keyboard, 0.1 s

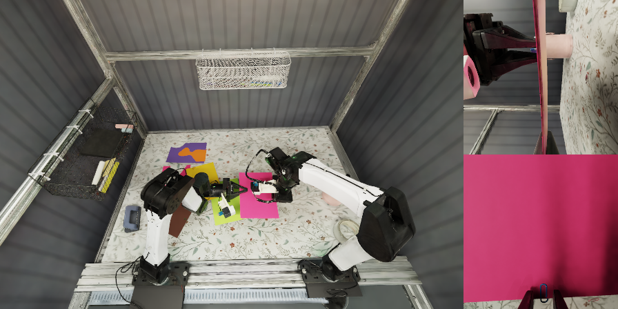R 155 701 323, -13 99 0, 6 1 100, 18. L 31 715 367, 100 1 0, -1 100 -2, 0. Camera 821, -2 79 62, 100 3 0

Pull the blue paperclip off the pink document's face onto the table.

R> f1 L> x1
